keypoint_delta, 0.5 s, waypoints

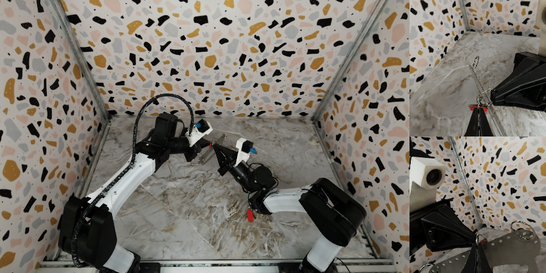R 58 619 467, -68 -29 67, 59 33 74, 2. L 23 616 482, 82 42 40, 39 11 -91, 2. Camera 875, 2 77 64, 100 -2 0

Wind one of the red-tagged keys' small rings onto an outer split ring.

R500500500501500501496497494 L500500497498498502502499494
